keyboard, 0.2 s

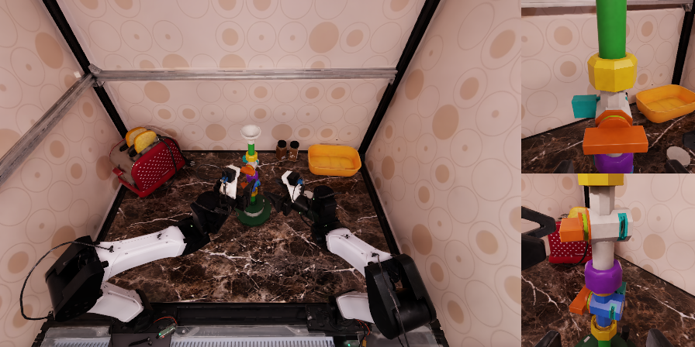R 48 641 474, -78 6 62, 62 0 78, 57. L -50 593 473, 45 2 90, 89 2 -45, 58. Camera 878, 1 77 64, 100 -1 0

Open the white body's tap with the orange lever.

L> d4 w6
